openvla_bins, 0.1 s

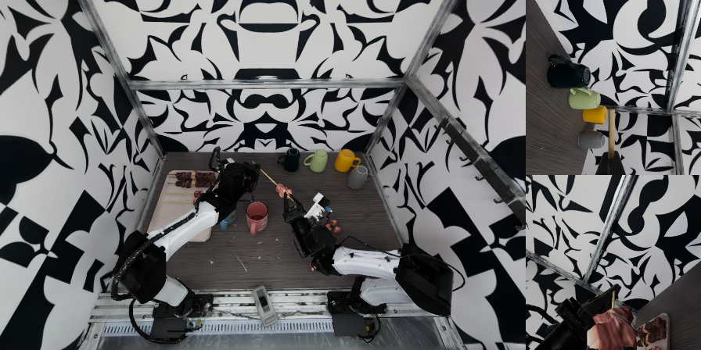R 85 70 750, -34 -84 42, 37 29 88, 16. L -19 -30 831, 44 -51 74, 22 -74 -63, 3. Camera 909, 1 -62 -78

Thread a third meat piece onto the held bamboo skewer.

128 128 128 128 128 128 36 128 128 128 128 128 128 0
